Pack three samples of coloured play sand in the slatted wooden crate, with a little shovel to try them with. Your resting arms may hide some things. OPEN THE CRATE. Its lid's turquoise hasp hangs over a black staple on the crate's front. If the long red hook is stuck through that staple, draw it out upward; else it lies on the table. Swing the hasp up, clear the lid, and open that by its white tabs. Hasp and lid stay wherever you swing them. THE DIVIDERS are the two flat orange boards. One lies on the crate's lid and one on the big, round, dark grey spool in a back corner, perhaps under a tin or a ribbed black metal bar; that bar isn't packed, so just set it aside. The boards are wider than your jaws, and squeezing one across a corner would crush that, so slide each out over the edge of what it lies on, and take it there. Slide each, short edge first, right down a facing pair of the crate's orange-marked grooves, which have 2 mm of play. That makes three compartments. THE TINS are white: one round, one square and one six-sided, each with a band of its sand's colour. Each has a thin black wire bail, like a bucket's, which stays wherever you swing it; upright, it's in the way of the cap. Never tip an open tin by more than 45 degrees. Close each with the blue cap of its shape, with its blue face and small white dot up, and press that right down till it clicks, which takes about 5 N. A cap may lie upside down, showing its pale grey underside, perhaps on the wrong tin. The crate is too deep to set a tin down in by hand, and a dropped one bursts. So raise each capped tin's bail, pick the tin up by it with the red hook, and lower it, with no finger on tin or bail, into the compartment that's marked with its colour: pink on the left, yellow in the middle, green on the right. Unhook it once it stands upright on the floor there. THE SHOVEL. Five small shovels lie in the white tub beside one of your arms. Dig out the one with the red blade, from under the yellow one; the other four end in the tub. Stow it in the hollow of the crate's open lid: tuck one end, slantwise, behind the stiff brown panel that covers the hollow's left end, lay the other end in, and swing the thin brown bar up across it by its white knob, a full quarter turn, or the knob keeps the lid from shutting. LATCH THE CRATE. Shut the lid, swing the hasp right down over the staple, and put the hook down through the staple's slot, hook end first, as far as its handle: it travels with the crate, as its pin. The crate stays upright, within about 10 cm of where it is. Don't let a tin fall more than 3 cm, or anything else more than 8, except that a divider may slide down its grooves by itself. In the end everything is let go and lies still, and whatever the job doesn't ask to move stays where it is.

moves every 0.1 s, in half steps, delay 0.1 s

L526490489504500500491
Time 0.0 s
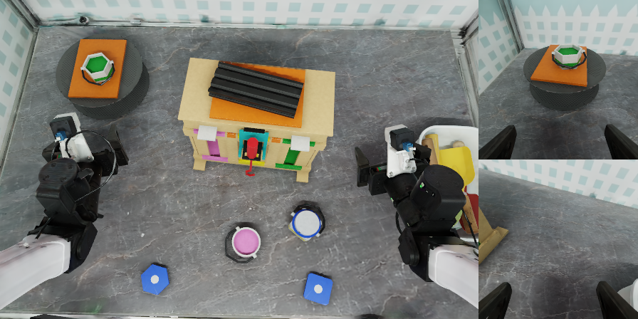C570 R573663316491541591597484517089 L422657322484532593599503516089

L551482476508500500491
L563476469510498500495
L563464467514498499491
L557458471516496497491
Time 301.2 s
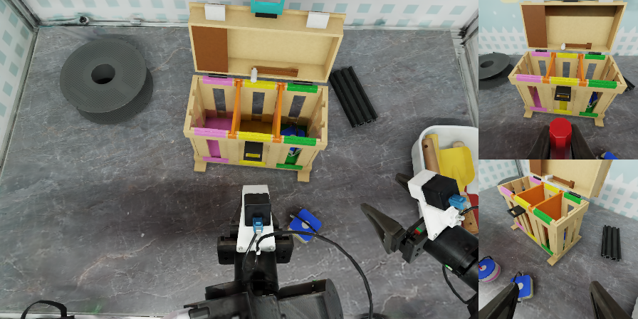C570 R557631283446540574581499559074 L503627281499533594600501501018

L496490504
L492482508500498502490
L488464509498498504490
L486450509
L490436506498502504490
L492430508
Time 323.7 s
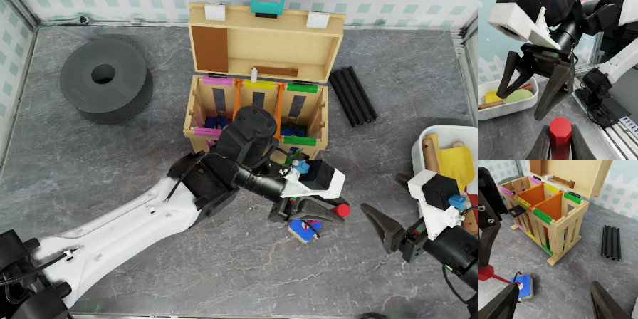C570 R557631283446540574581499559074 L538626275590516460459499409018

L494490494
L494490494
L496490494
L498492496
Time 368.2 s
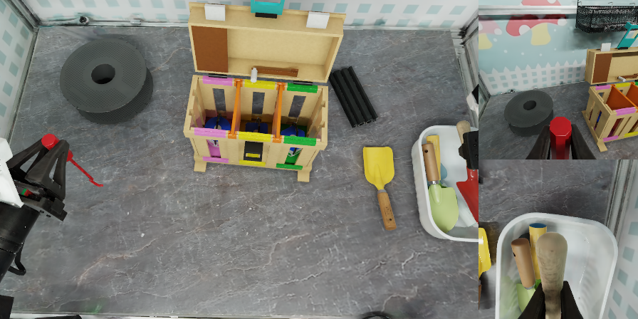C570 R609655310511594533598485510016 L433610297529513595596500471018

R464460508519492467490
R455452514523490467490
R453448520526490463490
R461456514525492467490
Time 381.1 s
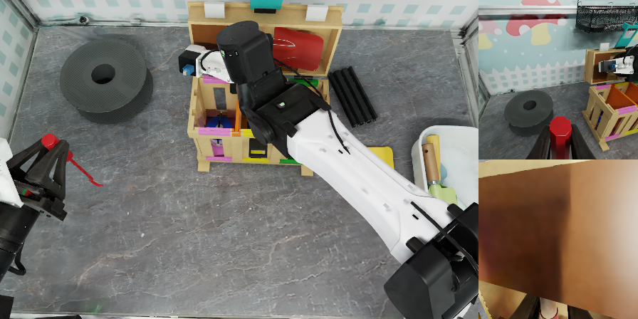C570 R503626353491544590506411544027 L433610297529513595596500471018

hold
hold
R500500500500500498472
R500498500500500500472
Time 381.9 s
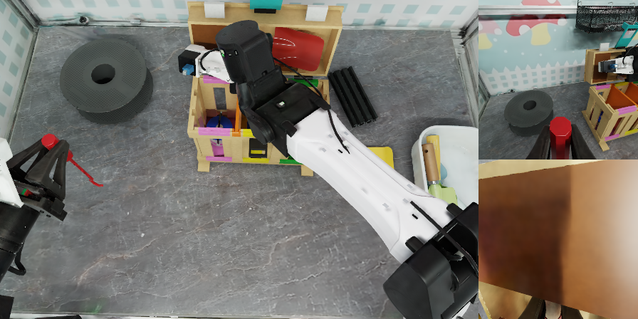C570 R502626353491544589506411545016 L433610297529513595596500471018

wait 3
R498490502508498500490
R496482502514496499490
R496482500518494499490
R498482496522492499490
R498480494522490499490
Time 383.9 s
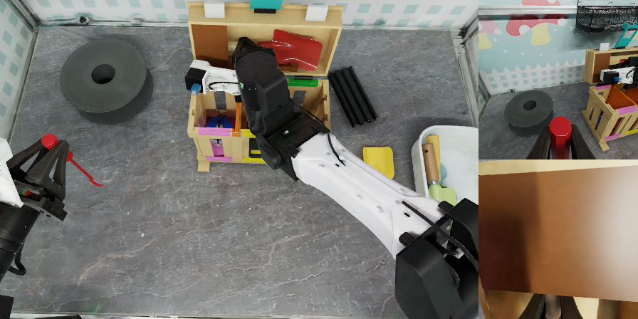C570 R502629353482525595504404526016 L433610297529513595596500471018

R505476488504498506490
R505476486504498506490
R505478486504498506490
R504478490504498504490
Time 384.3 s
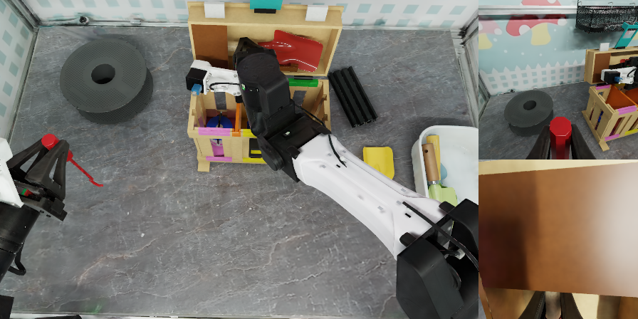C570 R503629352481525595505404527016 L433610297529513595596500471018

R502478494
R500480496
R500482496
R500486498
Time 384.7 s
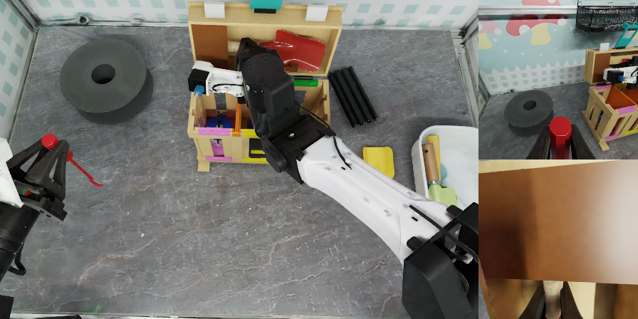C570 R503627352480524595505404526016 L433610297529513595596500471018

R500490500
R500496500
hold
hold
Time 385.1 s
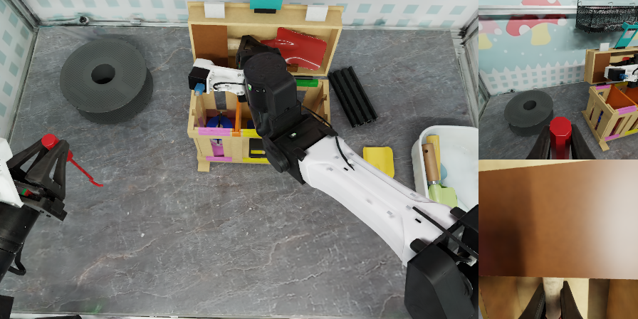C570 R503626352480523595506403525016 L433610297529513595596500471018

hold
hold
hold
hold
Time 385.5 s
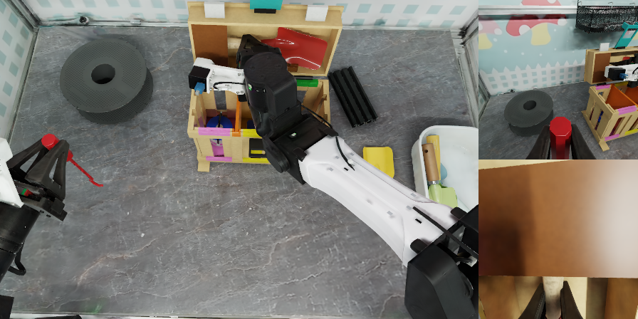C570 R504626352481522596507403524016 L433610297529513595596500471018

R496504498500496502490
R494504496500492504490
R496508496500492504490
R500512496498492504490
R500514498498494502490
R498512498496494502490
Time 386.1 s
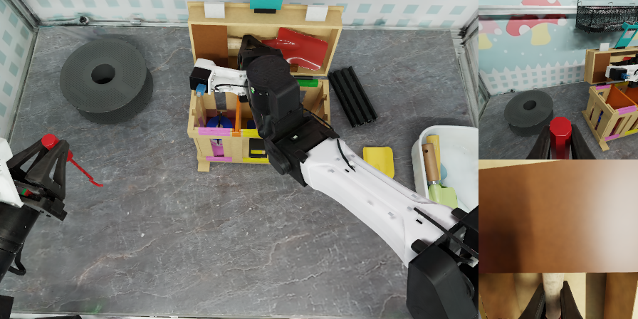C570 R504626352480521596507403523016 L433610297529513595596500471018

R496508500498494502490
R496508500498494500490
R496508500498494500490
R496508500496494500490
R494508498496494500490
R496508498
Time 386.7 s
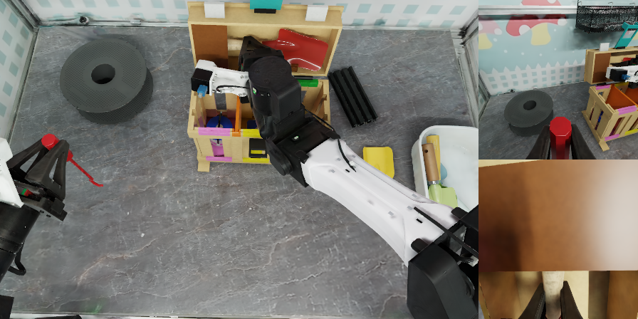C570 R504626352478521595508403523016 L433610297529513595596500471018

R496506498
R498506498
R498506498
R498506498
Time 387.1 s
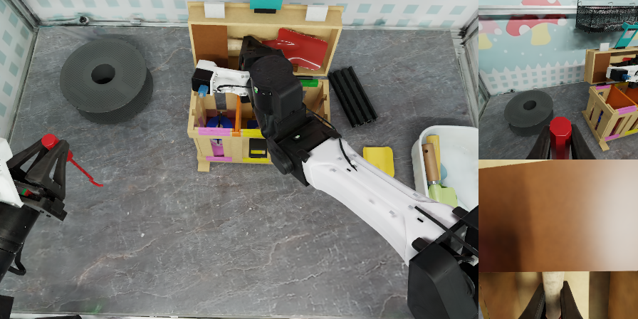C570 R504626352477521595508403524016 L433610297529513595596500471018

R498506498
R498506498
R498504498
hold
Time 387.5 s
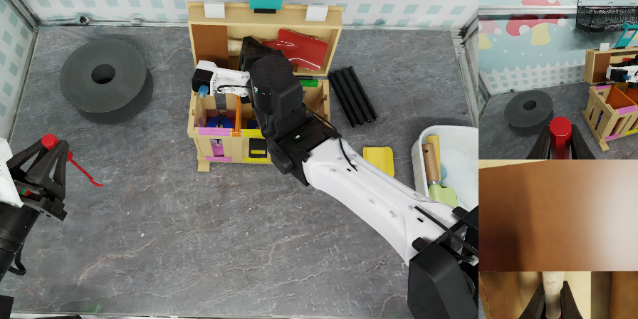C570 R504627352477522595508403525016 L433610297529513595596500471018

hold
R498500500500500500514
R498498500502500500510
R498498500502500500509
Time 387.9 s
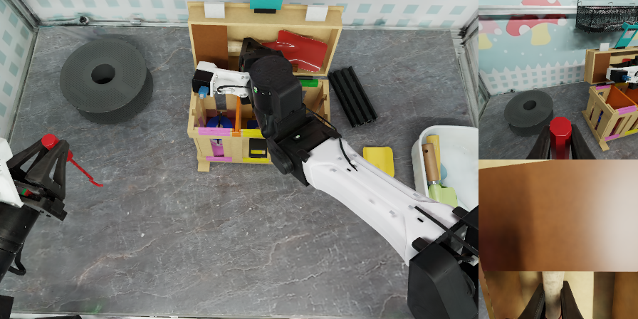C570 R503627352476523594507404526026 L433610297529513595596500471018

R502498502
R506498504
R506498504
R506498504
R506498504
R504498502
R504498502
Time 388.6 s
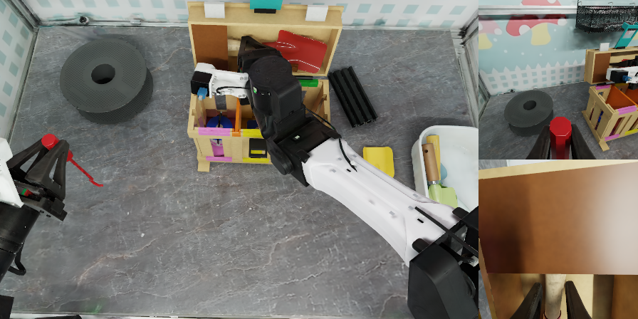C570 R503627352476523594507403525026 L433610297529513595596500471018

hold
hold
hold
R500504500
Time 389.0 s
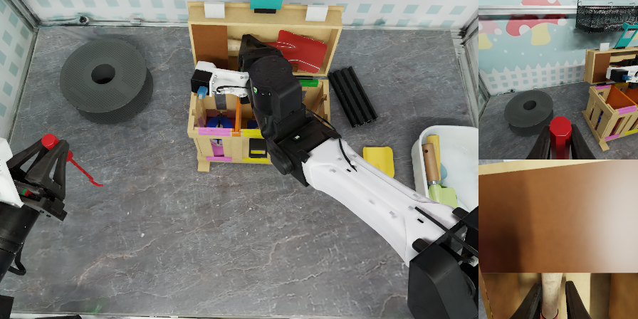C570 R503626352477522595507403524026 L433610297529513595596500471018

R500504500
R500504500
R499498470
R497492442
R498488444
R491476436498500502500
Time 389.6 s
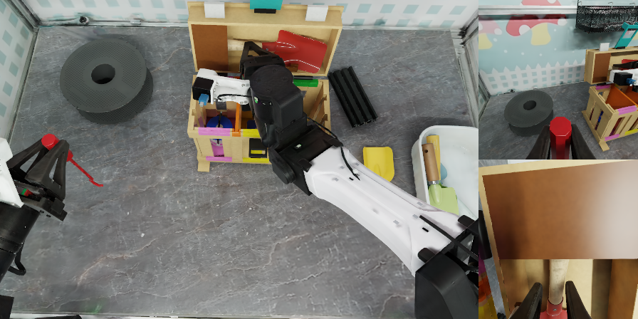C570 R503626345477523595506403524026 L433610297529513595596500471018

R495474438
R504482448496504504500
R506486462495510516500
R511496473491514526500
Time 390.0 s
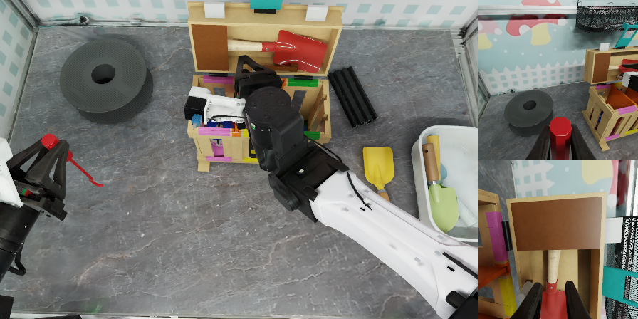C570 R502621336476520595510403523026 L433610297529513595596500471018

R511514483486518537500
R512518489484520545500
R512518495484522551500
R514518497484524553500
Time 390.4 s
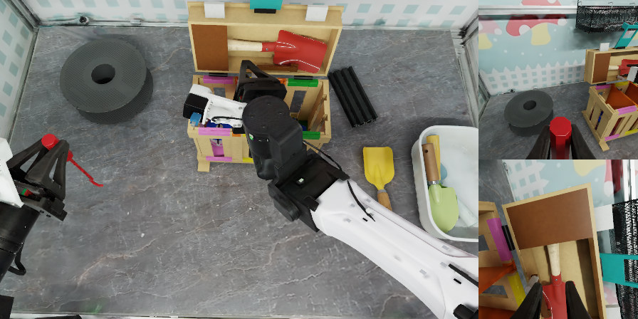C570 R503622334480520596528408526026 L433610297529513595596500471018

R512522497482524553500
R510524500482524553500
R510526500482524553500
R508528500482524551500
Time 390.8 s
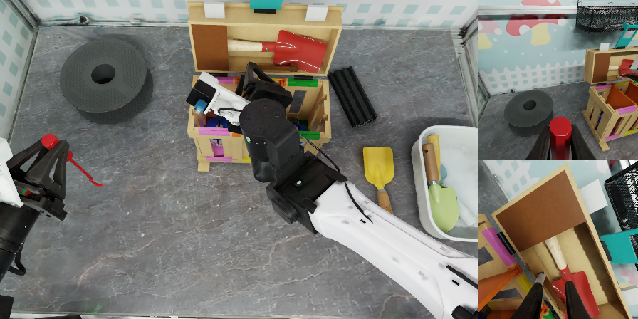C570 R505623334486521597556422526026 L433610297529513595596500471018

R508530500480524551500
R506530502480524551500
R506530504480524553500
R504526504482524553500
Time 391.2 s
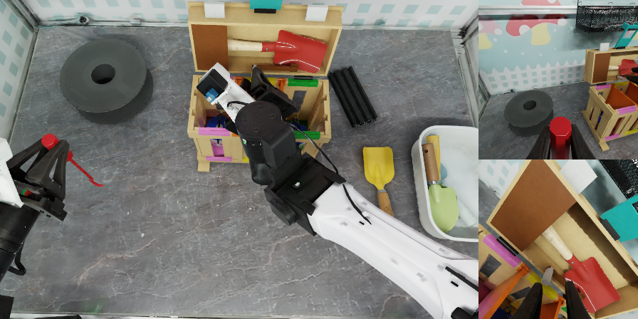C570 R506625333490525596574437524026 L433610297529513595596500471018

R502526504482524553500
R500528504482524553500
R500528506482524551500
R502532506482524551500
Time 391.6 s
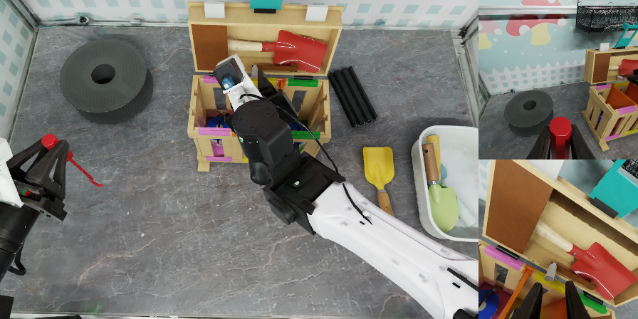C570 R507626333493528596590460518026 L433610297529513595596500471018

R502534506480524551500
R504536506480524551500
R502532508482524547500
R504530510484524545500
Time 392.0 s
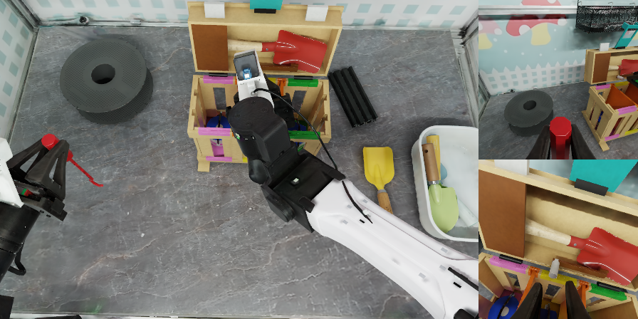C570 R507627333495532595598485510026 L433610297529513595596500471018

R504526510487518531500
R504526508489512519500
R502524508490508506500
R500522508492506502500
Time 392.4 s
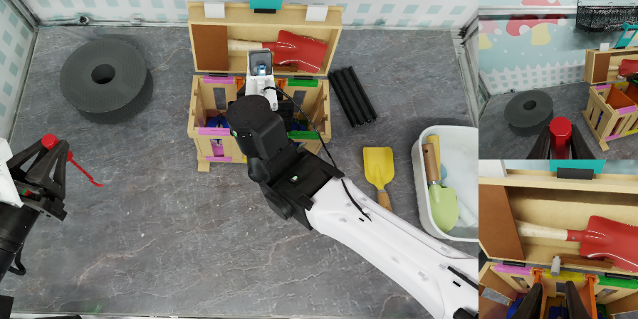C570 R507628333496534594600499505026 L433610297529513595596500471018

R500518508494504500500
R500518510494504498500
R500518506494502496500
R502512504
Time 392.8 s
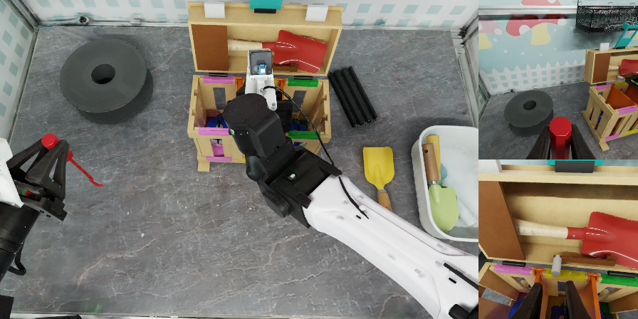C570 R507630333496536593600500504026 L433610297529513595596500471018

R504506502
hold
hold
R502498502
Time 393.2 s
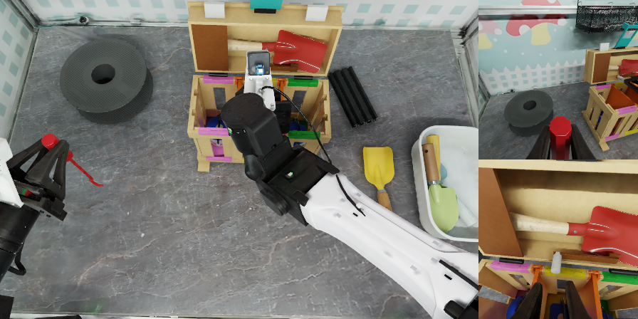C570 R507631333497537593600499503026 L433610297529513595596500471018

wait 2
R501502516
R501504526
R499506532502500500500
R497506524
R491504518
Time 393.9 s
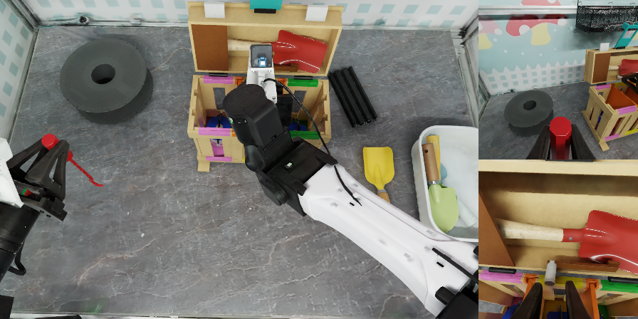C570 R509633338500538593600498501026 L433610297529513595596500471018

R487498517502496502500
R487496519504496504500
R489496519504496504500
R491500518502494502500
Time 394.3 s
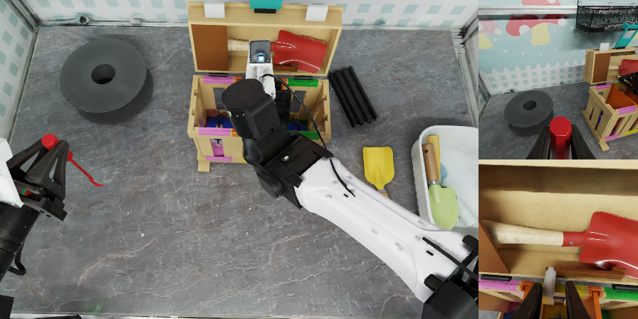C570 R508633340501538593600498500026 L433610297529513595596500471018

R491498514502494502500
R488496509502494502500
R488494503504494502500
R488494503504494502500
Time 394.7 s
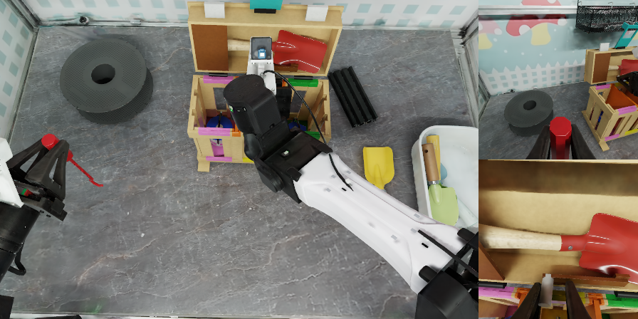C570 R509634342501538593600498500026 L433610297529513595596500471018

R488494503502494502500
R488496501502494502500
R490498500
R492498500
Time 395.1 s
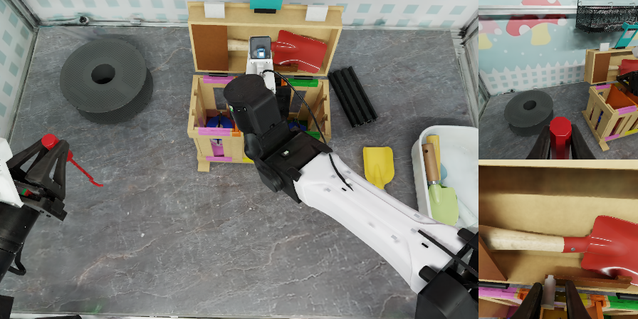C570 R508633342499537593600499502026 L433610297529513595596500471018

R496500500
hold
hold
R500504498
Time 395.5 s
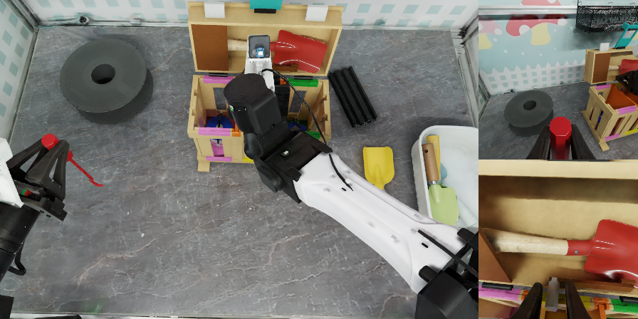C570 R507633342498536593600500503026 L433610297529513595596500471018

R500504498
R500504498
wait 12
R502502500500500498495
R502502500500500498495
R502502500500500500493
R502502500500500500493
R500500500500500500493
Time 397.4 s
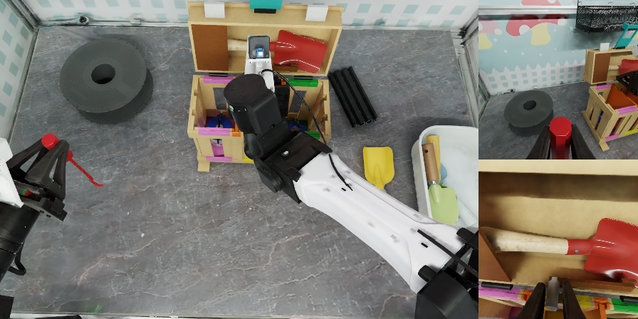C570 R507634342498537593600499503016 L433610297529513595596500471018

R500498500500500500493
R500496500500500500494
hold
hold
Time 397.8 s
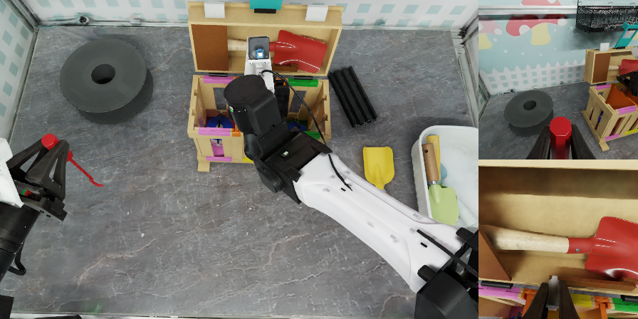C570 R507634342497537593600499503012 L433610297529513595596500471018

hold
R500498500500502500506
hold
hold
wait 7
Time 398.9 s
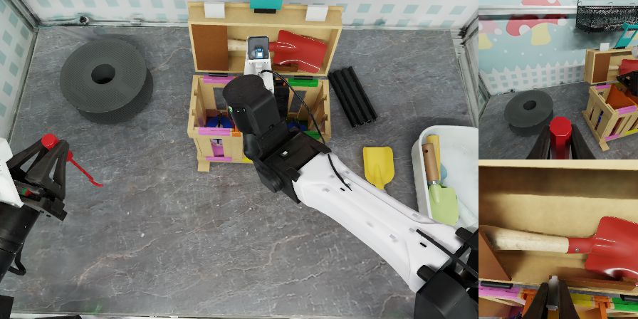C570 R507634342498537593600499502012 L433610297529513595596500471018

R506480502498498498500
R512462503496498496500
R522442507
R532424509500496500500
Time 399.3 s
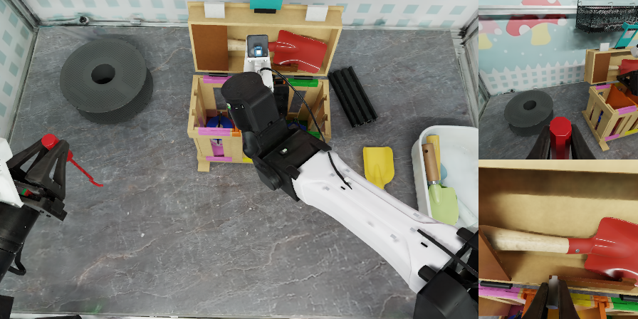C570 R507633342499540592600498503013 L433610297529513595596500471018

R546412510506498502500
R563398513510498504500
R579392513512500503500
R593388512514504501500
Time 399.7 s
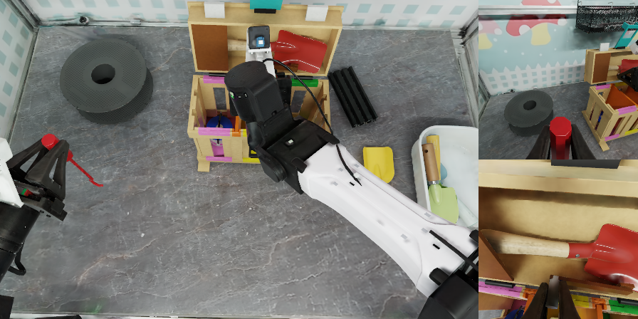C570 R508630342492544589600501508014 L433610297529513595596500471018

R599390512518508499506
R591402512518512497500
R591420510516514493500
R582450506510514492500
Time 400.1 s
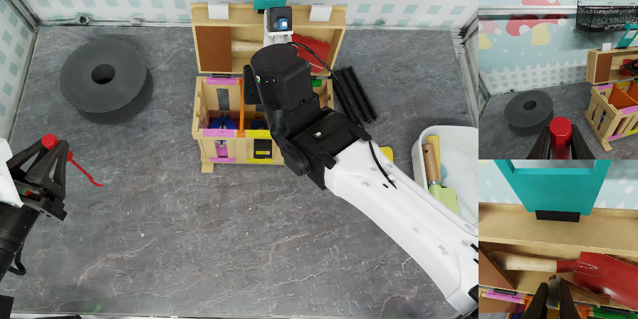C570 R515620344492539592600503508013 L433610297529513595596500471018

R568474503506510492500
R566480503504508492500
R570480503504508492500
R572482501504510490500
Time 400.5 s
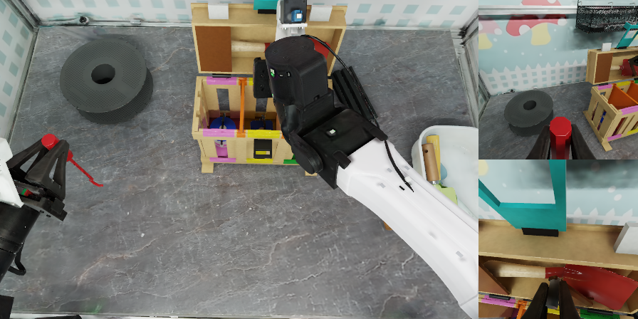C570 R518617344492538592600504507014 L433610297529513595596500471018

R572486501504510490500
R564492501504510490500
R556496499502508490500
R548498500502506490500
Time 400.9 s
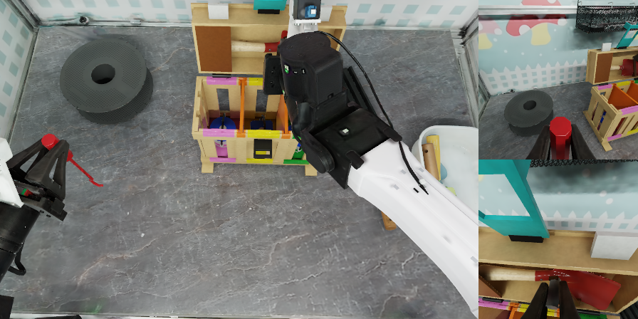C570 R521616344494537593600504505013 L433610297529513595596500471018

R544500500500506490500
R542502500500506490500
R540502500500506492500
R534504498500506492500
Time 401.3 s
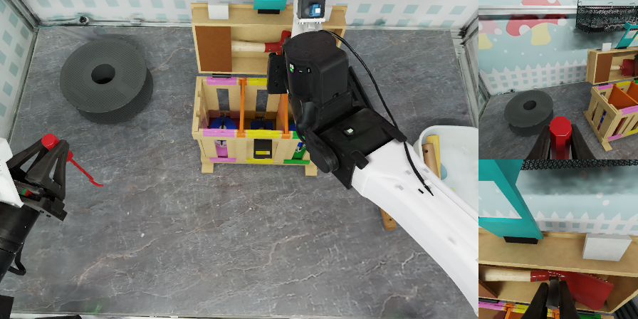C570 R524615344495536593600502504013 L433610297529513595596500471018

R520506499500504494500
R498508498
R492508498
R492508498
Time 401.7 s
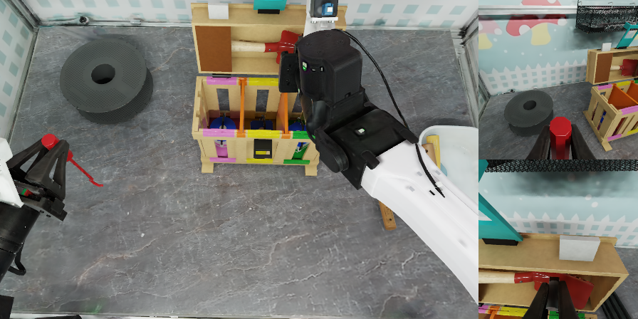C570 R528615344499536593600499502012 L433610297529513595596500471018

R496504500498498500506
R500502500500500500500
hold
hold
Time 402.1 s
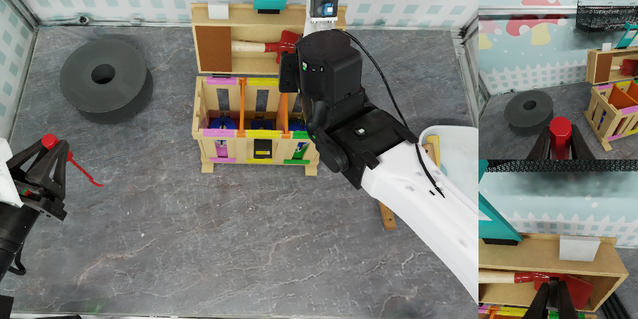C570 R528615344499536593600499502012 L433610297529513595596500471018

R500502500500500500516
R500502500500500500516
R496500500500500502511
R486492499
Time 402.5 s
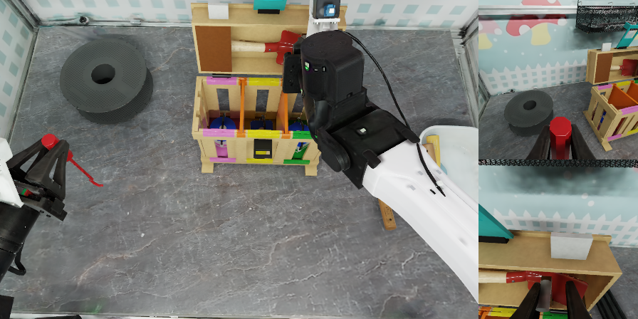C570 R530616345501537593600497500027 L433610297529513595596500471018

R486492499
R486492499
R486492499
R488492499
R490494500
R490494500
R490492500
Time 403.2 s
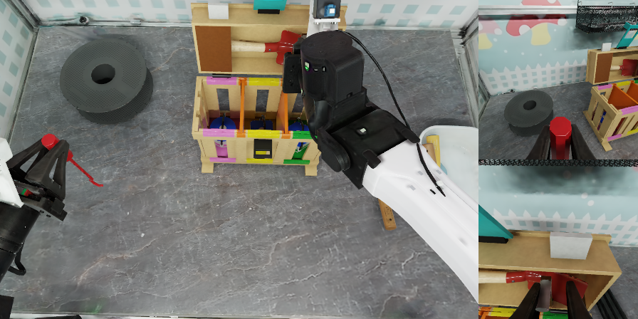C570 R530616345501537593600497500027 L433610297529513595596500471018

R492492500
R494492502
R496496502
R496496502
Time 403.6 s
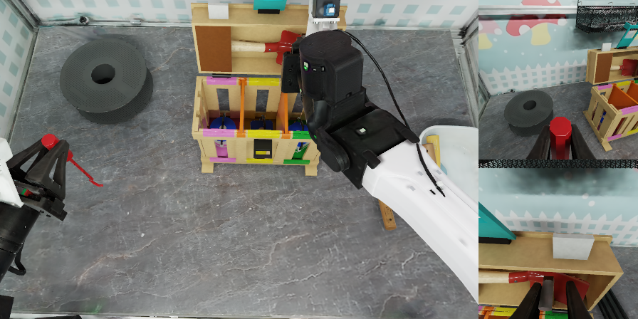C570 R529615344501536593600498500027 L433610297529513595596500471018

R496498502
hold
hold
hold
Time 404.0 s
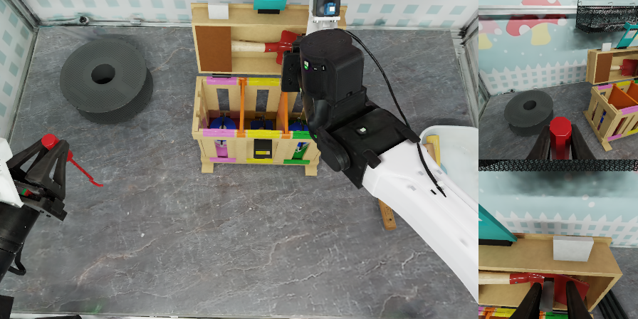C570 R529615345500536593600498500027 L433610297529513595596500471018

hold
R499498472498498498500
R499492442494498498500
R518508421486500499500
R544520412478502497500
R559530425474504497500
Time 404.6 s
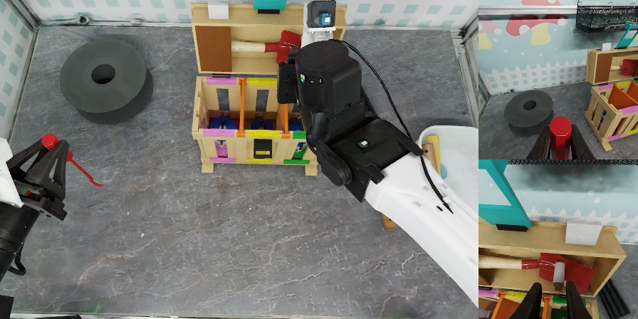C570 R528614336497539592600499504027 L433610297529513595596500471018

R565550431468504497500
R569564431464504496500
R573572429462502496500
R573568425462502498500
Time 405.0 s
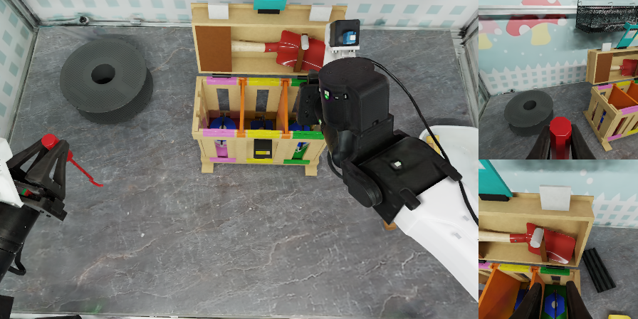C570 R536619327498551586600499503027 L433610297529513595596500471018

R573564425464502498500
R569560427466502498500
R567564427466502498505
R567568427466500500505
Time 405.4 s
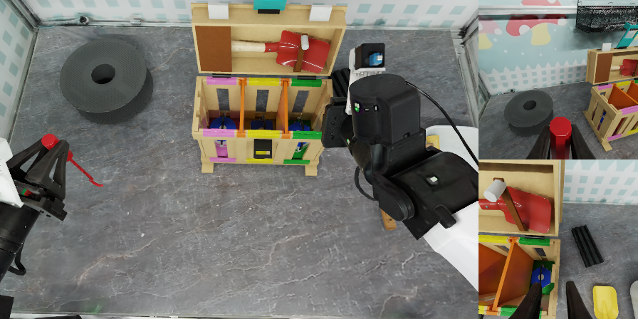C570 R546627318499564577600500501030 L433610297529513595596500471018

R563568429468500499500
R561570431468500497500
R557572431468500497500
R555570433470498497500
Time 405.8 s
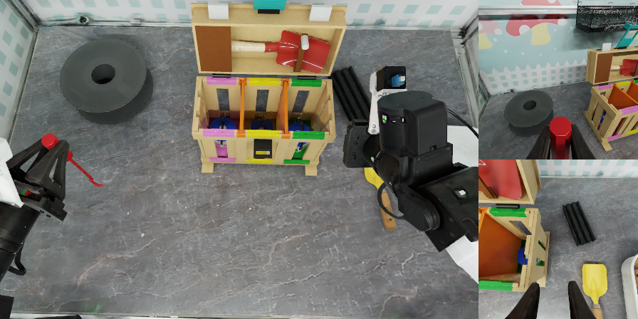C570 R554634311500572569600501499032 L433610297529513595596500471018

R557574431470498497500
R555576431470498495500
R553574434472496495500
R551576434472496497500
